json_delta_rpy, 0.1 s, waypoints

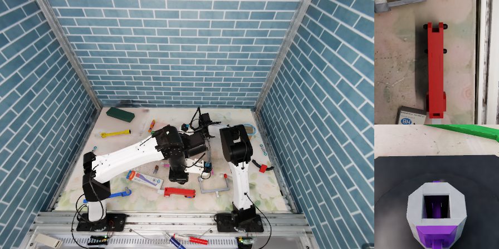R 417 -40 54, -1 87 -49, 100 1 0, 36. L 123 -51 225, -3 -13 -99, -100 5 3, 46. Camera -151 -63 861, 65 -1 -76, 0 -100 1

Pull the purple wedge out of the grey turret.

{"right": {"position": {"x": -0.4, "y": -0.5, "z": -0.5}, "rotation": {"roll": 0.1, "pitch": -0.3, "yaw": -0.3}, "grip": 0.02}, "left": {"position": {"x": -0.2, "y": -0.1, "z": 0.0}, "rotation": {"roll": 0.2, "pitch": 0.1, "yaw": 0.0}, "grip": 0.48}}
